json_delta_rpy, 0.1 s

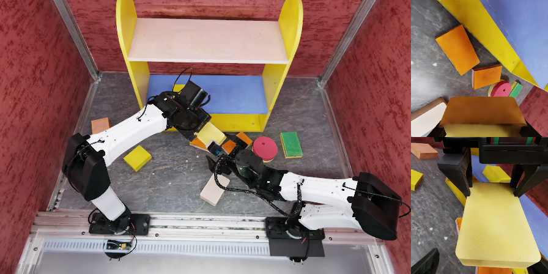R 230 -28 181, 77 55 -31, 63 -59 51, 90. L 298 32 196, 36 -35 -86, 60 -62 50, 58. Camera -191 22 923, 53 -1 -85, 2 -100 2

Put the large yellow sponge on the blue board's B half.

{"right": {"position": {"x": 2.4, "y": 2.0, "z": 0.4}, "rotation": {"roll": 0.0, "pitch": 0.2, "yaw": 0.1}, "grip": 1.00}, "left": {"grip": 0.51}}
